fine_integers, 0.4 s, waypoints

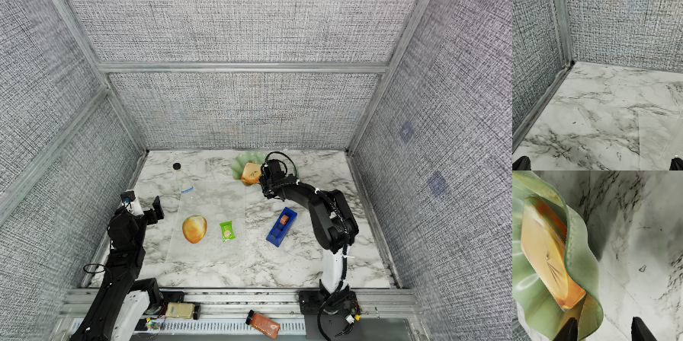R 455 -91 72, 56 27 -78, -72 -32 -62, 37. L 296 362 191, 95 20 -22, 21 -98 0, 93. Camera -125 -50 885, 64 0 -77, 0 -100 0
45518,-9123,7185,-21288,13712,-4634,3661,29643,36209,19098,-23455,-2470,-18730,9274

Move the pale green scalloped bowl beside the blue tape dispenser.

47987,-8177,4548,-21240,13618,-4689,3628,29716,36179,18848,-23556,-2475,-18647,9354
